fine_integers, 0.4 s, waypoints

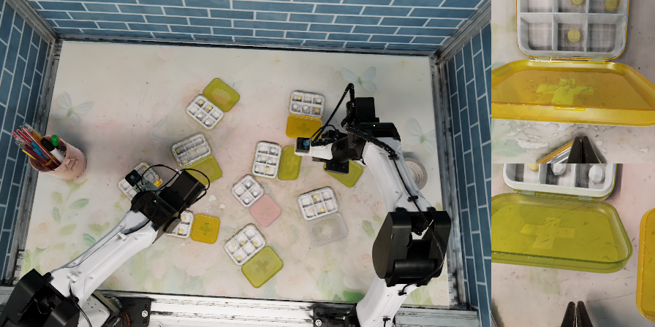R 413 -209 34, 1 42 -91, 100 -3 0, 2. L 267 187 46, 22 26 -94, 74 -68 -1, 2. Camera 174 -27 948, 23 1 -97, 5 -100 0
41292,-20878,3380,-20166,-19471,-4475,154,26679,18665,4587,-27078,-11840,-4682,189

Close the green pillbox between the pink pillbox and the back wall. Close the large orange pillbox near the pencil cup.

40867,-19990,3136,-19838,-19216,-4747,152,26684,18668,4589,-27073,-11851,-4687,84
